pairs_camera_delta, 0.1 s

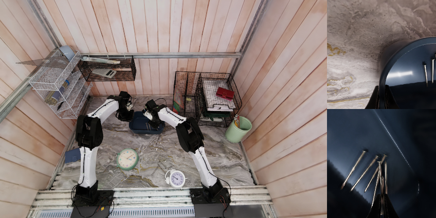R -58 106 1009, -14 39 91, 63 -68 38, 2. L -230 80 1005, 19 53 83, 98 -8 -17, 5. Camera 882, -1 -63 -77

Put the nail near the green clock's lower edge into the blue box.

R: position x=-5 y=+4 z=+7 rotation rx=-0.8 ry=-1.6 rz=+0.6 grip=-2 | L: position x=-1 y=+4 z=+2 rotation rx=-0.6 ry=-1.0 rz=-0.1 grip=-5
